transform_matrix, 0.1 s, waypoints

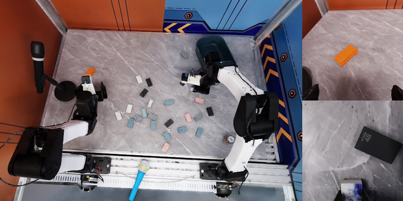R 405 -197 17, 4 25 -97, 98 -18 -1, 23. L 374 331 74, 89 24 -39, 21 -97 -12, 94. Camera 67 18 818, 31 2 -95, 5 -100 0
right matrix: 0.181 0.983 0.035 0.405 0.950 -0.184 0.252 -0.197 0.254 -0.012 -0.967 0.017; gripper: 0.023
left matrix: 0.411 0.205 0.888 0.374 -0.029 -0.971 0.238 0.331 0.911 -0.123 -0.393 0.074; gripper: 0.094

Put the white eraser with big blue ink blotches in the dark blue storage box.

right matrix: 0.173 0.984 0.048 0.408 0.954 -0.180 0.241 -0.197 0.246 0.004 -0.969 0.028; gripper: 0.016
left matrix: 0.410 0.205 0.889 0.374 -0.029 -0.971 0.238 0.331 0.911 -0.123 -0.393 0.074
